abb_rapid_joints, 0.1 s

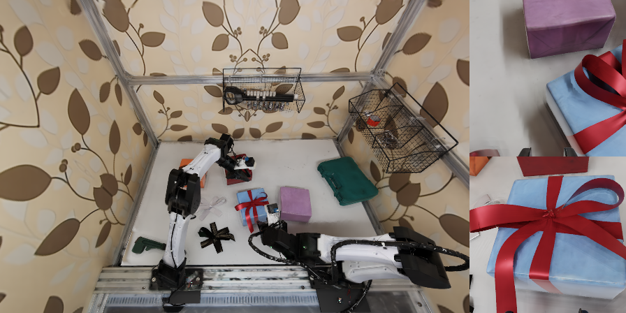R joints 74 72 31 -6 38 45, 183 -39 111, 74 36 -57, 31 -93 -18, 41. L joints -22 129 114 -68 49 83, 380 18 137, -21 -72 -66, -96 29 -1, 21. Camera -109 63 885, 64 1 -77, -1 -100 -2
T_ROB_R: MoveAbsJ [74.2,72.0,31.4,-6.2,38.2,45.3], vmax, fine, tool0;
T_ROB_R: g_MoveTo 40.8;
T_ROB_L: MoveAbsJ [-22.0,128.6,113.7,-68.4,48.9,82.7], vmax, fine, tool0;
T_ROB_L: g_MoveTo 21.2;

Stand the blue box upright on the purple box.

T_ROB_R: MoveAbsJ [76.1,74.3,34.1,-6.4,43.8,52.5], vmax, fine, tool0;
T_ROB_R: g_MoveTo 39.8;
T_ROB_L: MoveAbsJ [-23.3,132.4,119.6,-71.7,46.3,82.4], vmax, fine, tool0;
T_ROB_L: g_MoveTo 11.3;
